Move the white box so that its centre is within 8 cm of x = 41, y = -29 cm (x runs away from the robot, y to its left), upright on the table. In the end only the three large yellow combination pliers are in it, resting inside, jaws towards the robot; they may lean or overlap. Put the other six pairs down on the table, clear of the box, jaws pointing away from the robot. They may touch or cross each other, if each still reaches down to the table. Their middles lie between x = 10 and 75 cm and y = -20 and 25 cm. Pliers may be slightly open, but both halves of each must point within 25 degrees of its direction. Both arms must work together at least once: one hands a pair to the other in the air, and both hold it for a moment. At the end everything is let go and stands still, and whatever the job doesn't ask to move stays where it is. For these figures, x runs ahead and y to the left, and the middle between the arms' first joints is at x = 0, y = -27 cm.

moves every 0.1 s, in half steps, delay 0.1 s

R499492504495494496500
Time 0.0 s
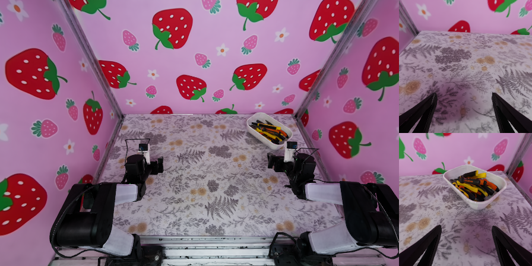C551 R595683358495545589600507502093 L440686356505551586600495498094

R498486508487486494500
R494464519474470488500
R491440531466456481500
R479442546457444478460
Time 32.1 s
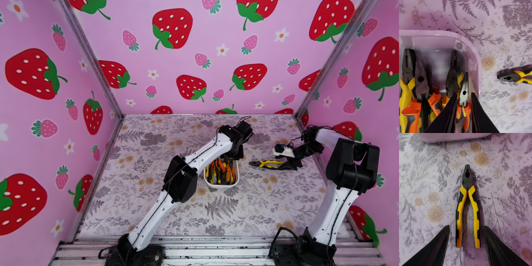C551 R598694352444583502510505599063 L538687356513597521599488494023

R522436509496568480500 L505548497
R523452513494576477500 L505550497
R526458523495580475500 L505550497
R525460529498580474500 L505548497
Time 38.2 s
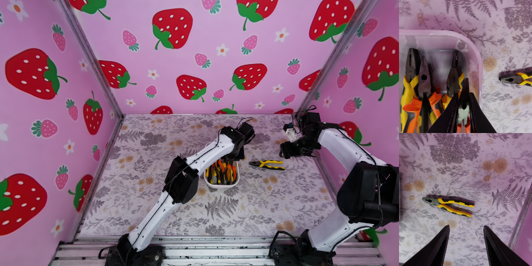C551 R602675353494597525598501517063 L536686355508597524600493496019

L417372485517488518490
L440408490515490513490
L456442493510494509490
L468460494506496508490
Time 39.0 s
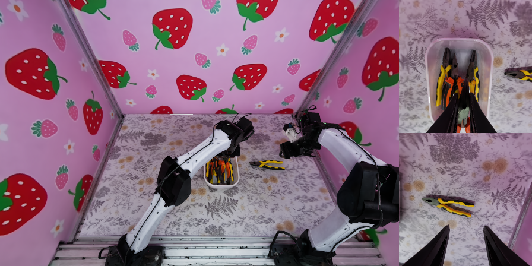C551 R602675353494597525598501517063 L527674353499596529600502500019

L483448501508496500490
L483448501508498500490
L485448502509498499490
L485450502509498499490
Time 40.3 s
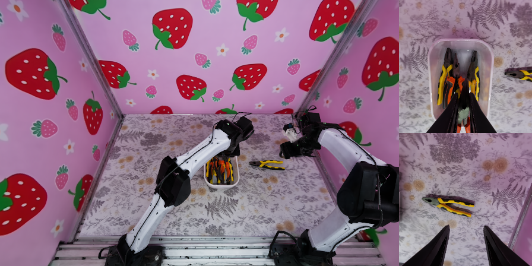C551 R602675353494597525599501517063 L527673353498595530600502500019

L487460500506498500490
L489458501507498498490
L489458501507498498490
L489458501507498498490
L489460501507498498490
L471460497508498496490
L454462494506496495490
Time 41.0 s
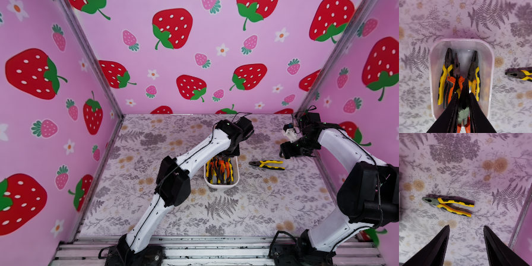C551 R602675353494597525599501517064 L526673353498595530600502500019

L413462490505496489490
L389458495508496481490
L367460497508496475490
L372458502509498471490
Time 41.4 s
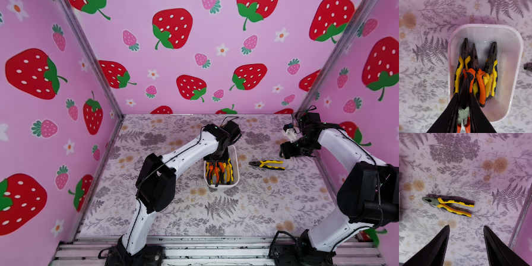C551 R602675353494597525599501517064 L510674347496597526600503504019

L383466499509500471490
L387476492506504473490
L386484490506506475490
L383488487506508475490
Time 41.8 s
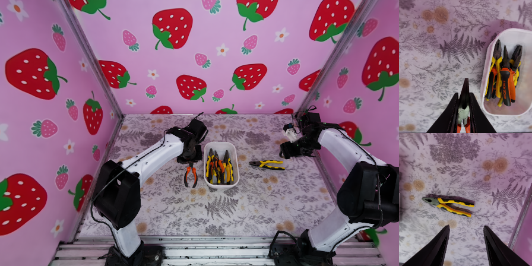C551 R602675353494597525599501517064 L486673344504597525599493510019

L387496488506508475490
L391502487505510476490
L399518488505510476490
L405530488505512478490
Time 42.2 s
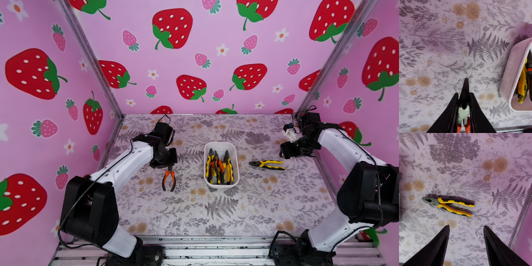C551 R602675353494597525599501517064 L463676341511596524598485515019

L410544487507514479490
L415550490508514480490
L428550495510514482490
L441550501511514485490
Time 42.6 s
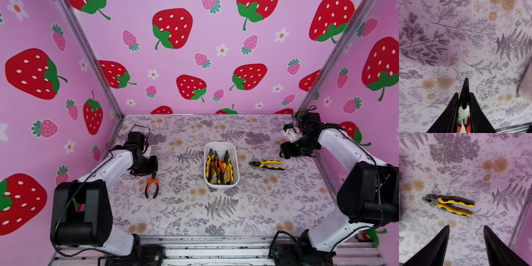C551 R602675353494597525599501517064 L444686337518596522596478519019

L471554506510516486490
L494556506507514490490
L510546509507512492490
L510536514509510492490
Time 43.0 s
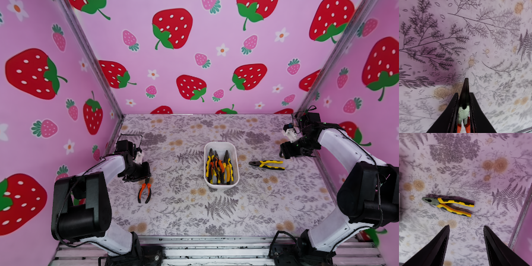C551 R602675353494597525599501517064 L436696335522595522595474516019

L509524513509508492490
L510520509506506494490
L510510507506506494490
L509504505504504493490
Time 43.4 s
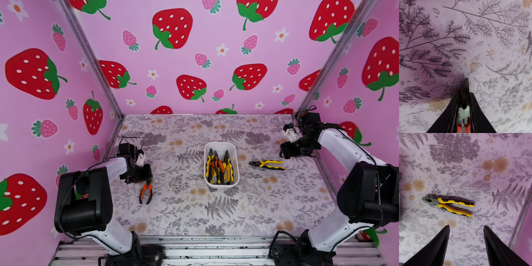C551 R602675353494597525599501517064 L437700337523594523595473514019

L510502503502504494490
L510502501502504494490
L511502499502504494490
L509502499500504494490
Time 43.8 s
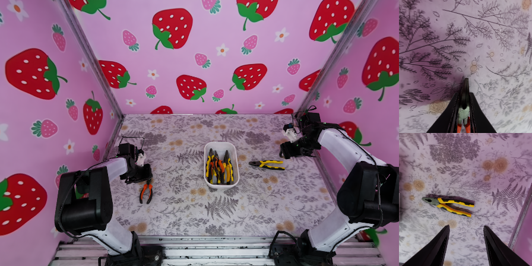C551 R602675353494597525599501517064 L437700337523594525595473513019

L509502497500504494490
L509500499500504494490
L509500499500504494490
L509500499500504494490
L509500497500504494490
L509500499500504494490
L507500498500504494490
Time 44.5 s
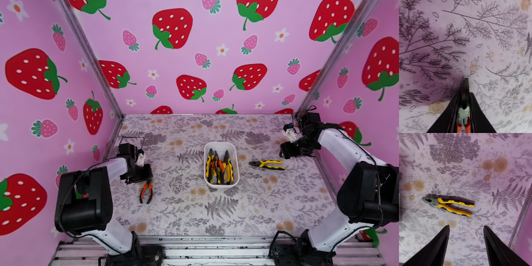C551 R602675353494597525599501517064 L437700337523594525595473513019

L507502498500502494490
L507502498
L507500498
L507502498
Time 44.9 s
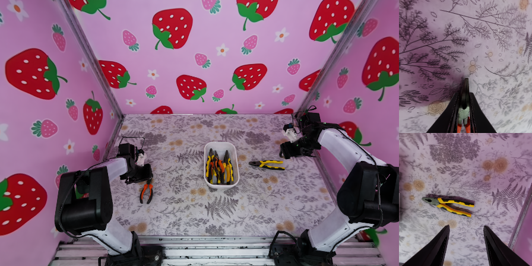C551 R602675353494597525599501517064 L437700337524594525595472513019

L507502498
L508502496
L507502498
L508502496
L507502498
L507502498
L507502498
L508502496
L507500498499502496514
L505500497499502497514
L501500498499502497512
L494498500
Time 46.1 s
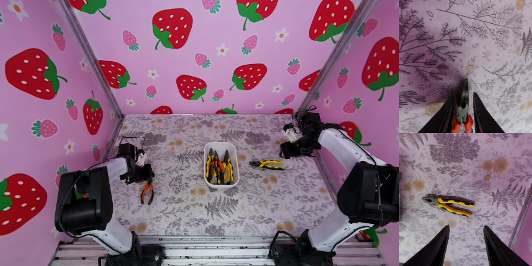C551 R602675353494597525599501517064 L438700338526593525595471512030

L489464495
L486428490
L500392492501502503540
L519368493505504506540
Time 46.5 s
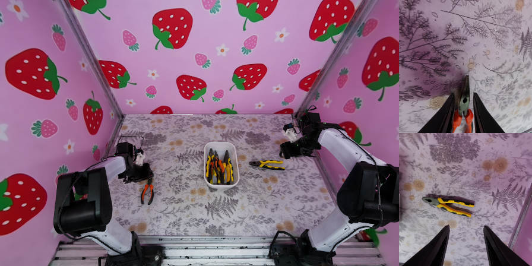C551 R602675353494597525599501517064 L437696337526594524595471513041

L547368489503504511524
L570378482497504516505
L591404478493502521500
L596424481496496528500
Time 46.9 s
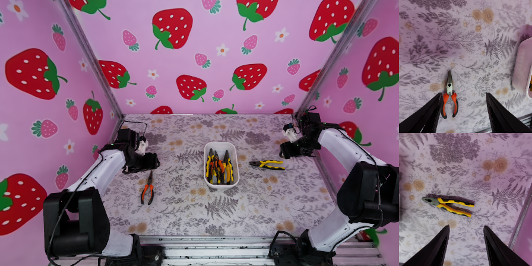C551 R602675353494597525599501517064 L444677339524593529596474505074

L603456484498492533500
L608476489503490539500
L609488498507488540500
L608496508508486542500
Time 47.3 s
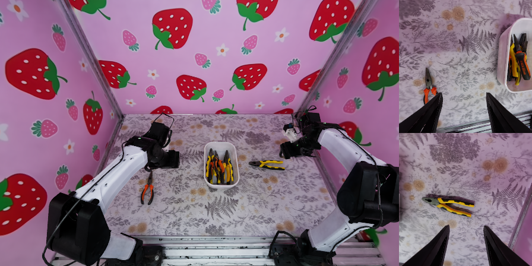C551 R602675353494597525599501517064 L469668337513595528599487495074

L607498514512486543500
L606496516516486545500
L607492514517488545500
L605492514517488545500
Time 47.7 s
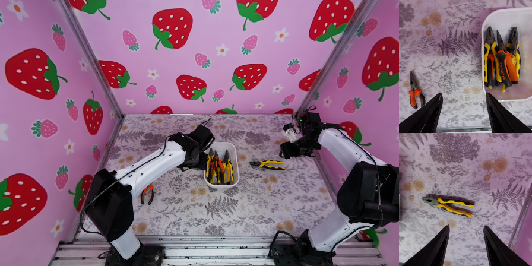C551 R602675353494597525599501517064 L494669338497595531599505492074

L599494512516490545500
L591498509515490546500
L565512506511490539500
L544524505508490534500
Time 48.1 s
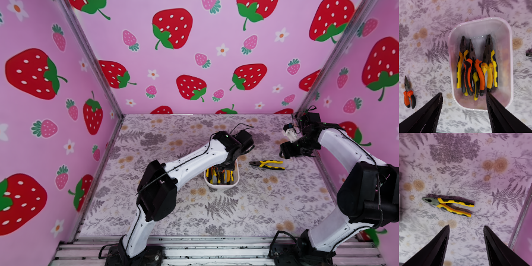C551 R602675353494597525599501517064 L517669340485592537598519491074

L510526501504490528500
L499522504504492522500
L482510503505492518500
L479498500505494516500
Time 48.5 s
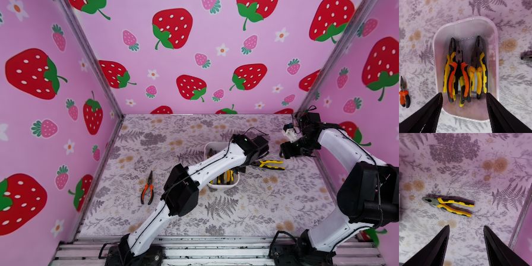C551 R602675353494597525599501517064 L528675341477590538596527493074

L479494500506496514500
L483494501507498513500
L483498501505498512500
L483498501505498512500
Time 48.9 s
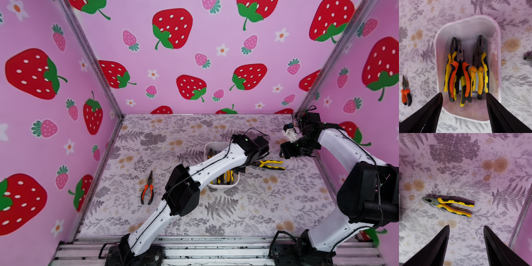C551 R602675353494597525599501517064 L527675341476589538596528494074

L483498501505498512500
L483498501505498512500
L483498501505498512500
L483498501505498512500
L487498502503498509500
L491500501504498508500
L496500501
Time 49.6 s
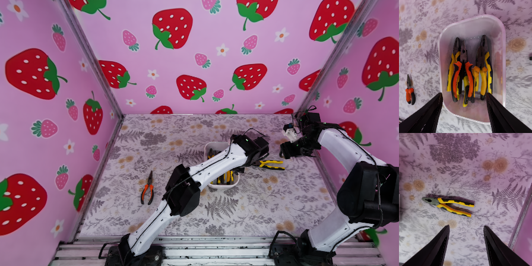C551 R602675353494597525599501517064 L526674341472588539595532495074

hold
hold
hold
hold
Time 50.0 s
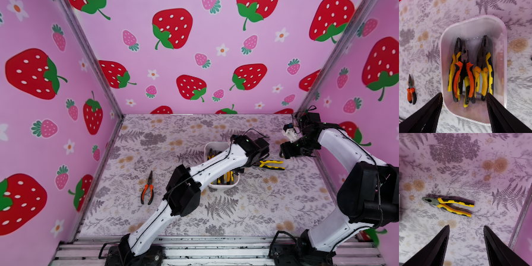C551 R602675353494597525599501517064 L526674341471587540594533496074

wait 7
L499504502
L497508503
L492522506
L487534509
L486536512
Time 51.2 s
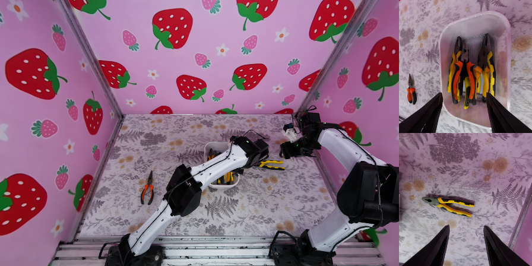C551 R602675353494597525599501517064 L525678340469587539593536496074

L490520518505500491500
L498496520506502487500
L499484523509502486500
L501476523509502486500
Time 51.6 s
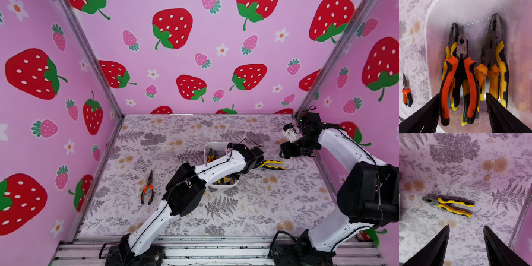C551 R602675353494597525599501517064 L522687340465586537592539495074

L499478518508502488500
L497480518505502489500
L497480516505502491500
L497480516505502491500
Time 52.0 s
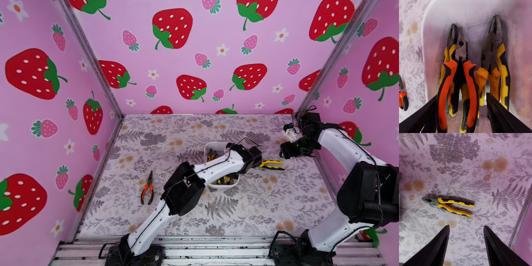C551 R602675353494597525599501517064 L522689341467587538593537495074

L495482515505502491500
L496482513505502491500
L498476512505502491500
L500468513505502491500
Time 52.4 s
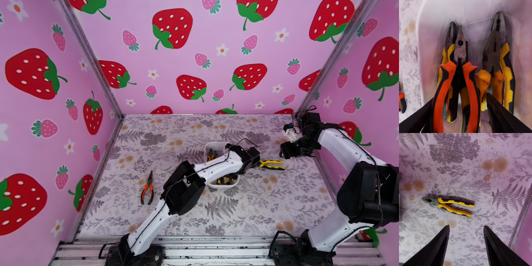C551 R602675353494597525599501517064 L521691342467587538593537495074

L501466511505502491500
L501466511505502491500
L501466511505502491500
L501466511505502491500
L501466511505502491500
L499468510505500491500
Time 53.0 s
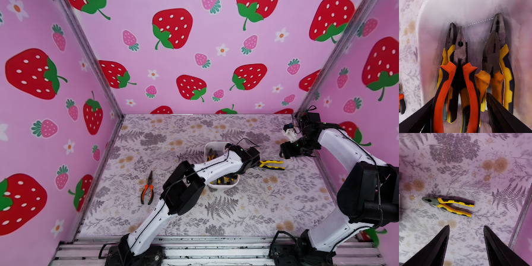C551 R602675353494597525599501517064 L521690342468587538593536495074

L500480506
L499496502
L499508497
L499510496
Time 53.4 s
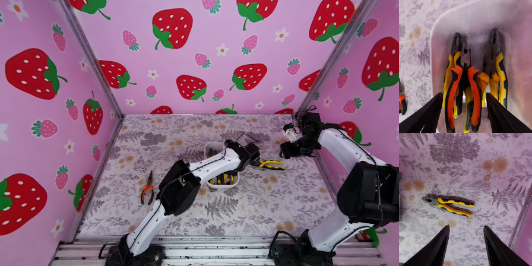C551 R602675353494597525599501517064 L521686343471587541594533496074

L499510496
L499508496
L499508496
L499510496
L499510497
L499508497
L499510496
L499510496
L499508496
L499508496
L499510497
L499510497
L499510496
L499508496497502503460
L499510496497500503460
L499508497497500503460
L499508497497500501460
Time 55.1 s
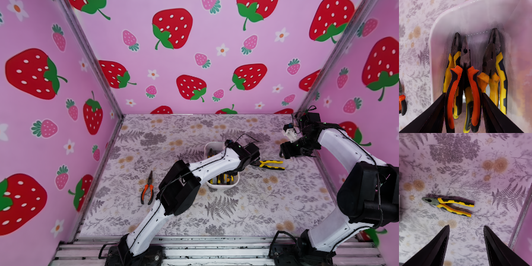C551 R602675353494597525599501517064 L521686343471587541594533496058

L501508498497500501460
L501508498
L499510497
L499508497
L501508498
L501502498
L501496498498500499490
L501468498499500496490
L500440500500500492490
L500414500500498485490
L501392503503498478490
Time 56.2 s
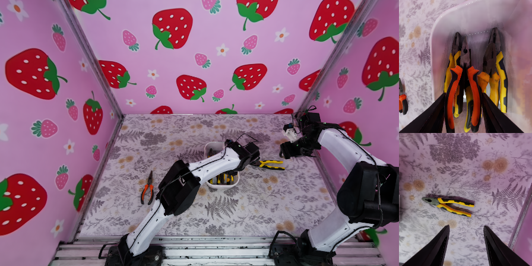C551 R602675353494597525599501517064 L521685343472587540594533496058

L494394505507496463490
L485408502510494453490
L484440499508494452490
L498462506510496455490
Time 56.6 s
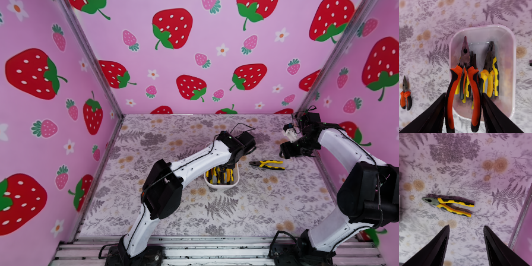C551 R602675353494597525599501517064 L516670342483590541598519499058

L521482513509498465490
L531494514506502475490
L533494514505502483490
L528492511504502487490
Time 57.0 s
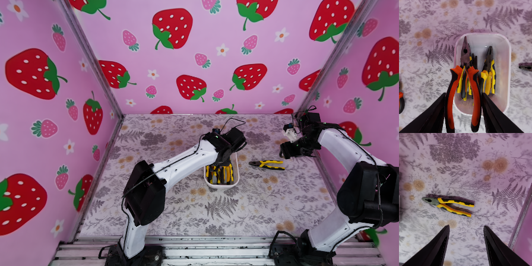C551 R602675353494597525599501517064 L514668343493590543600507502058

L523492507504502489490
L521494507503502490490
L521492507503502490490
L519492506503502490490
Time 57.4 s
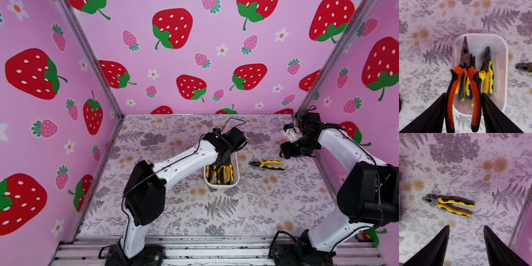C551 R602675353494597525599501517064 L515668343495590543600505502058

L519492508503502490490
L519492508505502491490
L519492506505502491490
L519492506505502491490
L517492507504502493490
L517490507505500491490
L517490507505500491490
L517490507505500491490
L517490507505500491490
L517490507504500493490
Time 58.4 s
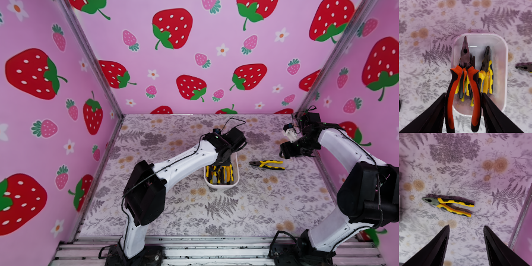C551 R602675353494597525599501517064 L515668343495590543600505502058

L515492507502500492490
L511492505502500494490
L511492505
L511492504
L511492504
L511492505
L509492505
L493494510504500495490
L475496513506500494490
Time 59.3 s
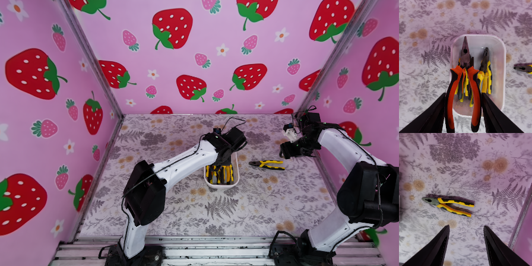C551 R602675353494597525599501517064 L516668343496590544600504502058

L433498521510502495490
L398496533514502494490
L379492546521502494490
L380490555524504491490
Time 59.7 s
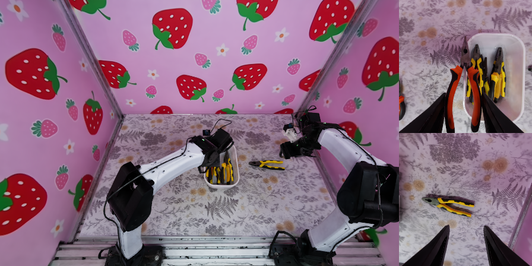C551 R602675353494597525599501517064 L501671344495589545600504504058

L390492558526508489490
L394494559526510489490
L398498559528512492490
L400500559528512492490
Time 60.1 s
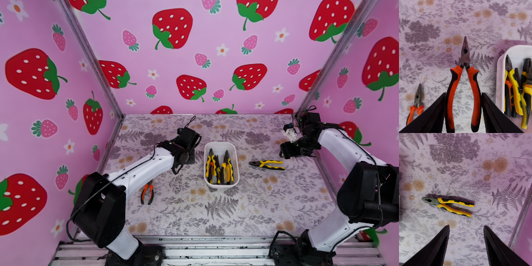C551 R602675353494597525599501517064 L476673349494586551600502507058

L408510561528514492490
L412518561530514492490
L420532561530516492490
L427542561530516492490
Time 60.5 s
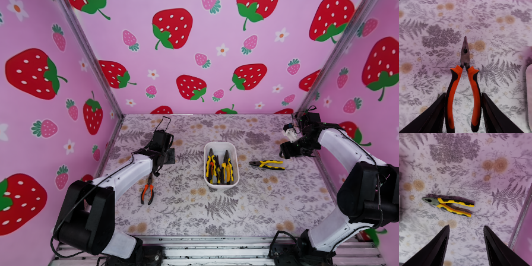C551 R602675353494597525599501517064 L455679354494583556600501509058

L432546565531516493490
L437554568531516495490
L458560560526516496490
L477554554525516495490
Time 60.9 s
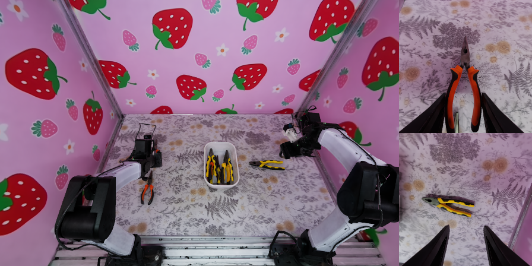C551 R602675353494597525599501517064 L439691357495579561600499510058

L500540548523516494490
L514530544523514494490
L517524539520512496490
L516532528514510496490
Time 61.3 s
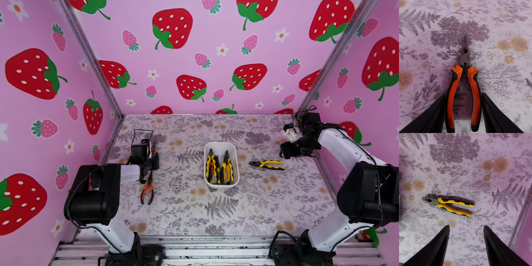C551 R602675353494597525599501517064 L436699361497576565600498507058

L515532519508508496490
L514534510503508497490
L513534506501508496490
L512534502499508496490
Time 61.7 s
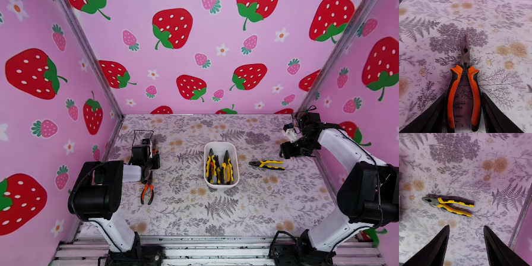C551 R602675353494597525599501517064 L436700363497572570600498506058

L513534500497508497490
L515534498497508497490
L515534498495508496490
L513534498495506496490
L513534498495506496490
L513534498495506496490
L511528499495506496514
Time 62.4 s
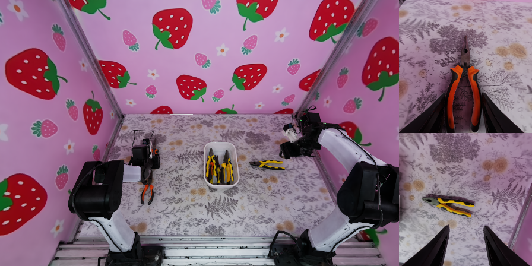C551 R602675353494597525599501517064 L436700364497571570600498506058

L509524499495506496514
L505510497495506496512
L503494499495508496500
L507462483495508496500
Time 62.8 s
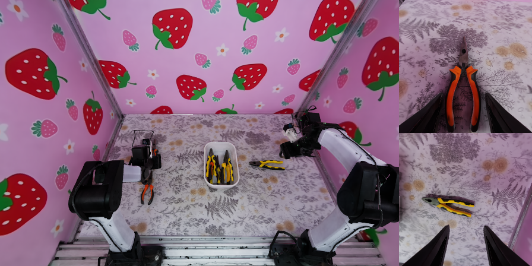C551 R602675353494597525599501517064 L436700363497571570600498506071

L510426474497508495500
L533400475497508497462
L554404475492508498462
L584428480481508500480
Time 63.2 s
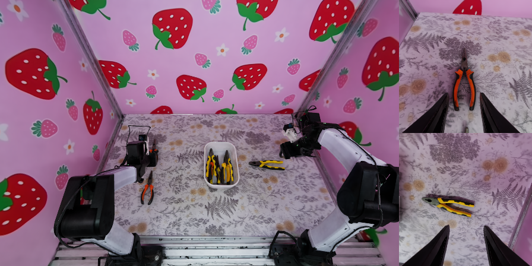C551 R602675353494597525599501517064 L436685361498569573600498504043

L608444483476506503500
L624472486471502506500
L626494485470498508500
L628516487467494511500
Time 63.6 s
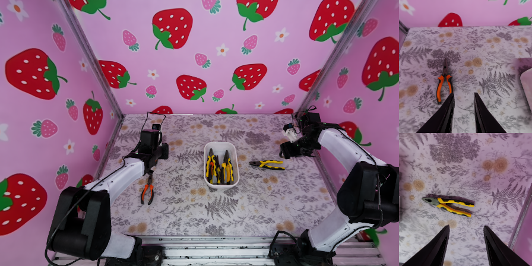C551 R602675353494597525599501517064 L456670362503571571600500496033

L627540489465492512500
L629548490466492515500
L627544489468492515500
L628538492472492516500
